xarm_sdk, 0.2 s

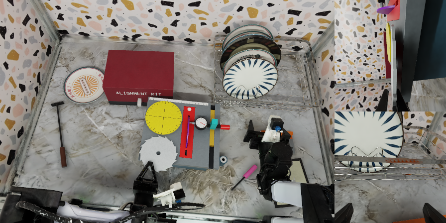R 351 -310 88, 96 -9 -26, -8 -100 5, 93. L 156 79 143, 99 -5 -13, -13 2 -99, 10. Camera -7 22 887, 43 2 -90, 8 -100 1
right.set_servo_cartesian([350.6, -309.7, 87.8, 168.6, -74.4, 6.4])
right.set_gripper_position(850)
left.set_servo_cartesian([156.3, 79.2, 143.1, -97.4, 0.6, -93.1])
left.set_gripper_position(93)

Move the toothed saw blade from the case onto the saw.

right.set_servo_cartesian([350.7, -309.7, 88.0, 168.7, -74.4, 6.3])
left.set_servo_cartesian([155.4, 76.6, 137.5, -97.3, -1.1, -93.1])
left.set_gripper_position(257)
